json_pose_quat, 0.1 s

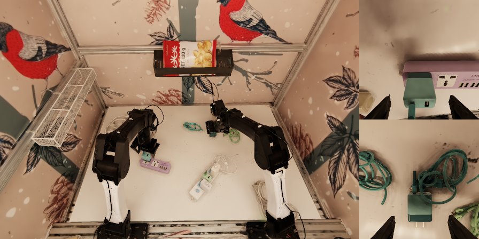R 497 -129 60, 41 7 -91, 16 -99 -1, 70. L 333 238 85, -16 6 -99, -30 -95 -1, 75. Camera -119 68 882, 64 0 -77, -1 -100 -1
{"right": {"position": [0.497, -0.129, 0.060], "rotation": [0.022, -0.974, -0.076, -0.210], "gripper": 0.070}, "left": {"position": [0.333, 0.238, 0.085], "rotation": [0.016, -0.985, 0.150, 0.082], "gripper": 0.075}}

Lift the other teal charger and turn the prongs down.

{"right": {"position": [0.497, -0.127, 0.016], "rotation": [0.012, -0.978, -0.078, -0.191]}, "left": {"position": [0.323, 0.214, 0.161], "rotation": [-0.039, -0.974, 0.215, 0.058], "gripper": 0.092}}
